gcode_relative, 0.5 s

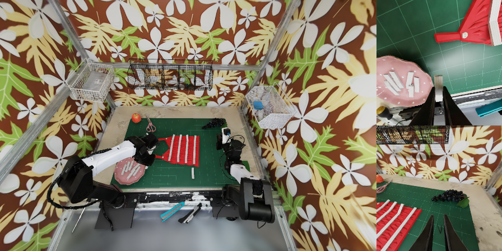R 344 -283 156, 95 24 -21, 24 -97 0, 20. L 191 162 79, 0 1 -100, -30 -95 -1, 12. Camera -119 -60 880, 60 -3 -80, -2 -100 2

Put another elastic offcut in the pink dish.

T1 G91 G1 X0.0 Y0.0 Z0.0 A0.0 B0.0 C0.0 S19.4
T2 G91 G1 X9.5 Y58.9 Z-13.7 A0.1 B0.1 C-0.1 S0.0
